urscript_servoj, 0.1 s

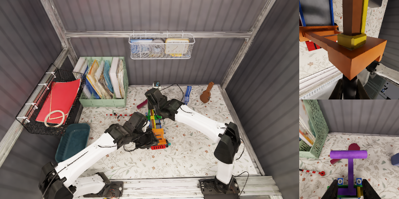R joints 48 111 102 -34 34 28, 416 22 251, 82 9 -56, 9 -100 -3, 36. L joints -44 70 60 -45 24 -57, 173 33 203, 7 -67 -74, 8 -73 68, 17. Camera -107 67 894, 63 -1 -78, -2 -100 0
servoj([0.8415, 1.9298, 1.7851, -0.5854, 0.5927, 0.4865]) # right
rq_move(151) # right
servoj([-0.7738, 1.2207, 1.0482, -0.7866, 0.4232, -0.9990]) # left
rq_move(207) # left

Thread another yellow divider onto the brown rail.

servoj([0.8205, 1.9861, 1.8203, -0.5689, 0.5779, 0.4647]) # right
rq_move(150) # right
rq_move(255) # left
